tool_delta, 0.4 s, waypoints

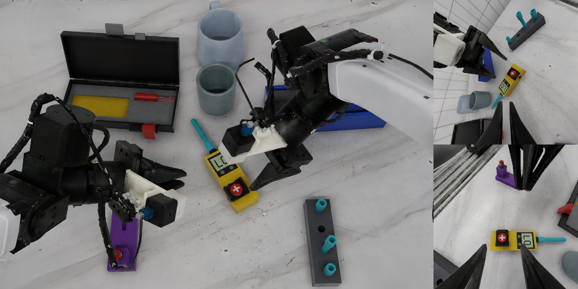R 40 617 288, -60 74 -32, -50 -3 87, 54. L -69 594 262, 81 52 26, -19 66 -72, 10. Camera 703, -1 88 47, 100 1 0

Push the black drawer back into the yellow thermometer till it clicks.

R495497506504504502501 L498513514497498497499
